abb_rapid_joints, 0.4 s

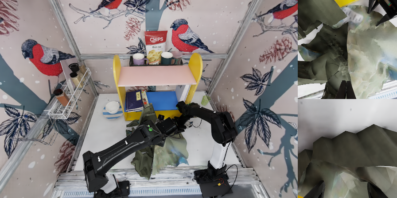R joints 15 110 77 -57 -25 102, 312 -142 58, -13 43 -89, -99 -9 11, 60. L joints -65 90 97 -79 -19 -38, 184 30 247, 41 -12 -91, -42 -90 -7, 0. Camera -104 106 890, 67 -9 -74, -12 -99 0
T_ROB_R: MoveAbsJ [15.2,110.2,76.8,-57.1,-24.8,101.5], vmax, fine, tool0;
T_ROB_R: g_MoveTo 59.9;
T_ROB_L: MoveAbsJ [-65.1,90.0,96.5,-79.2,-19.3,-37.6], vmax, fine, tool0;
T_ROB_L: g_MoveTo 0.0;

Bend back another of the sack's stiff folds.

T_ROB_R: MoveAbsJ [15.2,112.8,75.0,-56.8,-21.1,101.1], vmax, fine, tool0;
T_ROB_R: g_MoveTo 61.6;
T_ROB_L: MoveAbsJ [-63.0,90.0,86.3,-71.4,-16.4,-36.6], vmax, fine, tool0;
